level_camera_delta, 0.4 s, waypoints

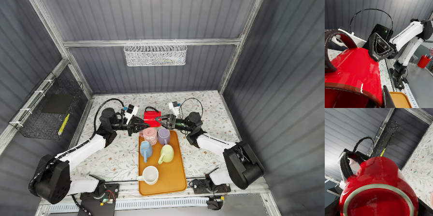R -29 595 410, -98 -9 16, -1 89 46, 84. L -81 585 375, 100 1 -2, -1 -25 -97, 6. Camera 874, -1 77 64, 100 1 0

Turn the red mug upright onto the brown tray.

R499502501502500499506 L501499503497498500494
